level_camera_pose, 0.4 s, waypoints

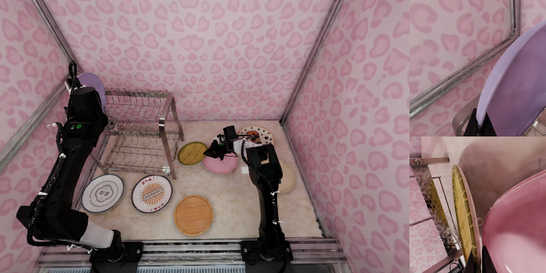R 0 841 581, -80 58 15, 55 81 -21, 5. L -494 450 531, -79 16 59, 61 27 74, 6. Camera 890, -1 77 64, 100 1 0
R500710395420558515555581479005 L376612383421516559561527574006

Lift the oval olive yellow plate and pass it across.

R500710395419557515554581479000 L376614383421517558561529574000
